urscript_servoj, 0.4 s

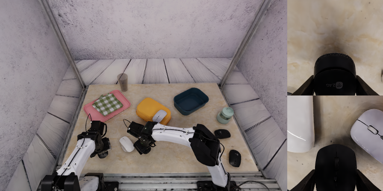R joints 63 120 91 -53 3 20, 214 72 39, 13 10 -99, 67 -74 1, 61. L joints -1 64 34 -51 -4 -25, 191 313 47, 18 6 -98, 40 -92 1, 61. Camera -131 65 885, 66 1 -75, 0 -100 -1
servoj([1.0935, 2.0885, 1.5808, -0.9181, 0.0465, 0.3429]) # right
rq_move(73) # right
servoj([-0.0092, 1.1159, 0.6005, -0.8837, -0.0750, -0.4330]) # left
rq_move(73) # left

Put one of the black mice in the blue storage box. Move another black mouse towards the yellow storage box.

servoj([1.0701, 2.0374, 1.6488, -1.0261, 0.0506, 0.3454]) # right
rq_move(194) # right
servoj([-0.0337, 1.0908, 0.6945, -1.0215, -0.0722, -0.4209]) # left
rq_move(196) # left
